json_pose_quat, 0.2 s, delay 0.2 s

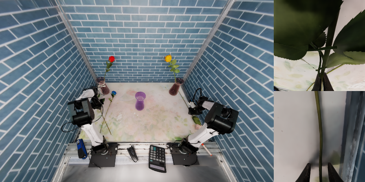R 296 -510 15, 14 -10 -99, -2 -100 9, 30. L 329 420 64, -11 -1 -99, 48 -87 -5, 4. Camera -57 61 803, 64 -1 -77, -1 -100 1
{"right": {"position": [0.296, -0.510, 0.015], "rotation": [0.047, 0.996, -0.009, 0.069], "gripper": 0.030}, "left": {"position": [0.329, 0.420, 0.064], "rotation": [0.010, -0.966, -0.251, 0.053], "gripper": 0.004}}

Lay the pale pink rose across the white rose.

{"right": {"position": [0.294, -0.510, 0.008], "rotation": [0.046, 0.996, -0.009, 0.070], "gripper": 0.000}, "left": {"position": [0.325, 0.345, 0.064], "rotation": [-0.053, -0.933, -0.355, 0.035], "gripper": 0.001}}
